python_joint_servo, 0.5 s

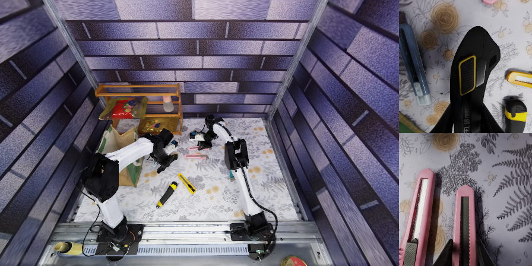R joints 18 152 137 -71 -33 -76, 469 -61 19, -10 53 -84, 99 9 -6, 28. L joints -29 105 79 -57 2 7, 321 126 74, 11 -8 -99, -59 -81 0, 31. Camera -136 -59 880, 64 0 -76, -1 -100 0
right.servo_j([0.309, 2.653, 2.384, -1.240, -0.569, -1.329])
right.gripper.move(0.028)
left.servo_j([-0.506, 1.835, 1.380, -0.989, 0.027, 0.116])
left.gripper.move(0.031)

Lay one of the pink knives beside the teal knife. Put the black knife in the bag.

right.servo_j([0.304, 2.588, 2.366, -1.241, -0.592, -1.331])
right.gripper.move(0.000)
left.servo_j([-0.505, 1.797, 1.402, -1.019, 0.031, 0.116])
left.gripper.move(0.000)
